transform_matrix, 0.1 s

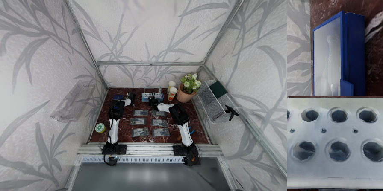R 504 -48 43, 78 2 -62, 2 -100 0, 55. L 504 323 45, 46 76 -47, -4 -51 -86, 33. Camera -111 53 895, 63 1 -77, 1 -100 0
right matrix: 0.619 0.025 0.785 0.504 0.016 -1.000 0.019 -0.048 0.785 0.001 -0.620 0.043; gripper: 0.055
left matrix: 0.887 -0.038 0.460 0.504 -0.414 -0.508 0.755 0.323 0.205 -0.860 -0.467 0.045; gripper: 0.033

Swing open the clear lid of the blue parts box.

right matrix: 0.620 0.026 0.784 0.504 0.018 -1.000 0.019 -0.048 0.785 0.002 -0.620 0.044
left matrix: 0.891 -0.055 0.451 0.504 -0.409 -0.531 0.743 0.330 0.198 -0.846 -0.495 0.072
